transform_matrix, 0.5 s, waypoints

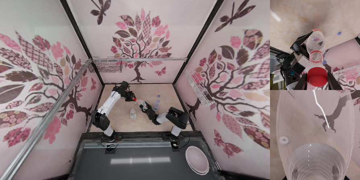R 313 -43 105, 93 31 -21, 37 -69 63, 59. L 299 70 242, 9 -64 -76, 93 -22 30, 31. Camera -126 63 894, 64 0 -77, -1 -100 -1
right matrix: -0.050 0.366 0.929 0.313 0.659 -0.687 0.306 -0.043 0.751 0.628 -0.207 0.105; gripper: 0.059
left matrix: 0.357 0.930 0.092 0.299 0.737 -0.220 -0.639 0.070 -0.574 0.296 -0.764 0.242; gripper: 0.031

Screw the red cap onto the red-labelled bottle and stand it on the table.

right gripper: 0.048
left matrix: 0.344 0.935 0.089 0.302 0.745 -0.214 -0.631 0.050 -0.571 0.284 -0.771 0.207; gripper: 0.026
